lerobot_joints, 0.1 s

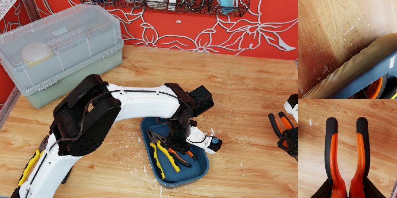R joints -17 70 52 -53 -14 -34, 260 -346 138, 39 12 -91, 32 -95 1, 46. L joints -51 128 97 -49 10 56, 268 -73 20, -3 -22 -98, -95 30 -4, 23. Camera -109 1 724, 62 7 -78, 13 -99 1
{"right_j1.pos": -17.5, "right_j2.pos": 69.5, "right_j3.pos": 52.3, "right_j4.pos": -53.1, "right_j5.pos": -14.0, "right_j6.pos": -34.4, "right_grip.pos": 48, "left_j1.pos": -51.2, "left_j2.pos": 128.4, "left_j3.pos": 97.0, "left_j4.pos": -48.9, "left_j5.pos": 9.5, "left_j6.pos": 55.7, "left_grip.pos": 24}

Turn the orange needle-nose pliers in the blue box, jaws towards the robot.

{"right_j1.pos": -17.5, "right_j2.pos": 69.5, "right_j3.pos": 52.3, "right_j4.pos": -53.1, "right_j5.pos": -14.0, "right_j6.pos": -34.4, "right_grip.pos": 2, "left_j1.pos": -51.2, "left_j2.pos": 128.4, "left_j3.pos": 97.0, "left_j4.pos": -48.9, "left_j5.pos": 9.5, "left_j6.pos": 55.6, "left_grip.pos": 20}
